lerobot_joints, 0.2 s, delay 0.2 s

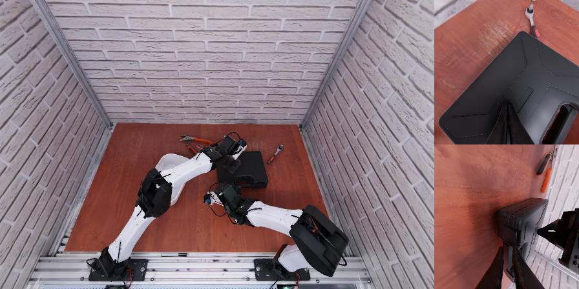R joints 46 83 36 -3 30 -57, 293 -121 64, 73 4 -68, 68 2 73, 13. L joints -46 141 125 -37 -1 0, 432 -149 77, 42 -43 -80, -72 -69 -1, 0. Camera -104 -48 901, 62 -1 -79, 0 -100 2
{"right_j1.pos": 46.5, "right_j2.pos": 83.2, "right_j3.pos": 35.5, "right_j4.pos": -3.4, "right_j5.pos": 30.0, "right_j6.pos": -56.8, "right_grip.pos": 15, "left_j1.pos": -46.4, "left_j2.pos": 140.9, "left_j3.pos": 125.0, "left_j4.pos": -36.6, "left_j5.pos": -1.0, "left_j6.pos": 0.4, "left_grip.pos": 0}

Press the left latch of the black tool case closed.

{"right_j1.pos": 33.9, "right_j2.pos": 58.6, "right_j3.pos": 28.1, "right_j4.pos": -19.1, "right_j5.pos": 21.5, "right_j6.pos": -67.6, "right_grip.pos": 50, "left_j1.pos": -46.3, "left_j2.pos": 141.7, "left_j3.pos": 124.4, "left_j4.pos": -39.8, "left_j5.pos": -0.9, "left_j6.pos": 0.3, "left_grip.pos": 0}
